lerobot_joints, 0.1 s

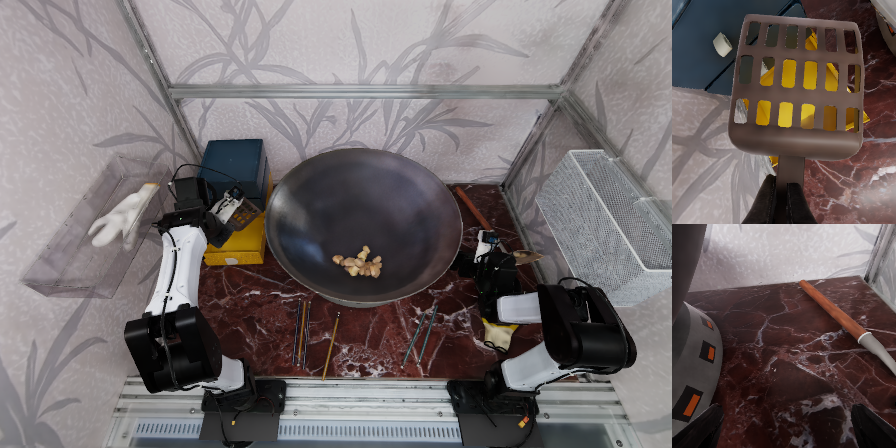R joints -3 90 19 48 -1 4, 381 -323 86, 92 -4 -39, -7 -100 -6, 88. L joints 15 84 75 -45 0 47, 374 397 217, 56 15 -81, -42 -80 -43, 5. Camera -117 70 881, 60 1 -80, 1 -100 -1
{"right_j1.pos": -2.5, "right_j2.pos": 90.2, "right_j3.pos": 19.2, "right_j4.pos": 48.1, "right_j5.pos": -1.1, "right_j6.pos": 3.6, "right_grip.pos": 100, "left_j1.pos": 15.2, "left_j2.pos": 84.1, "left_j3.pos": 75.3, "left_j4.pos": -45.4, "left_j5.pos": 0.0, "left_j6.pos": 47.3, "left_grip.pos": 5}

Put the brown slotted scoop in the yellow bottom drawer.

{"right_j1.pos": -2.5, "right_j2.pos": 90.2, "right_j3.pos": 19.2, "right_j4.pos": 48.1, "right_j5.pos": -1.1, "right_j6.pos": 3.6, "right_grip.pos": 100, "left_j1.pos": 16.7, "left_j2.pos": 85.0, "left_j3.pos": 76.1, "left_j4.pos": -46.9, "left_j5.pos": -3.3, "left_j6.pos": 54.6, "left_grip.pos": 0}
